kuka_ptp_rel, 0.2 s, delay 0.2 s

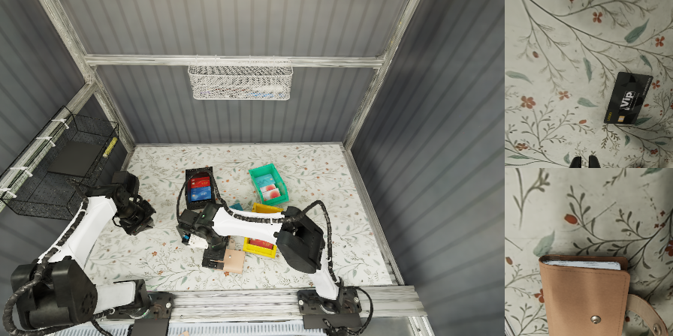R joints 67 117 94 -67 1 -13, 148 54 81, 0 -1 -100, 99 -17 0, 96. L joints 5 74 57 -66 9 -41, 230 297 132, 13 -15 -98, 70 -69 19, 7. Camera -131 -49 871, 64 -2 -77, -2 -100 0

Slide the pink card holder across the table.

R: PTP_REL {A1 0.03, A2 0.67, A3 -1.86, A4 2.57, A5 -0.02, A6 0.11}
R: GRIP(95.8)
L: GRIP(6.9)
